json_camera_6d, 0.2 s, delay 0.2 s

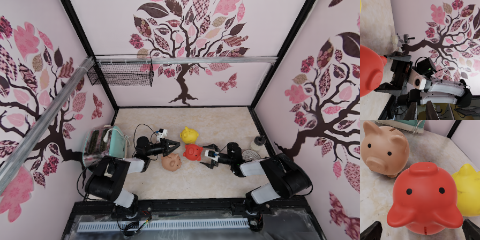R 139 208 863, -88 -5 48, 22 -92 31, 89. L -12 134 784, 98 -17 15, 2 -59 -81, 9. Camera 883, 0 -65 -76
{"right": {"position": [0.139, 0.208, 0.863], "rotation": [-0.424, -0.377, -0.824, 0.224, -0.925, 0.308], "gripper": 0.089}, "left": {"position": [-0.012, 0.134, 0.784], "rotation": [-0.221, -0.790, 0.572, 0.021, -0.590, -0.807], "gripper": 0.009}}

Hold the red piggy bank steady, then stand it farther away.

{"right": {"position": [0.121, 0.195, 0.870], "rotation": [-0.424, -0.352, -0.835, 0.237, -0.933, 0.272], "gripper": 0.089}, "left": {"position": [-0.012, 0.134, 0.784], "rotation": [-0.221, -0.789, 0.573, 0.021, -0.591, -0.806], "gripper": 0.008}}
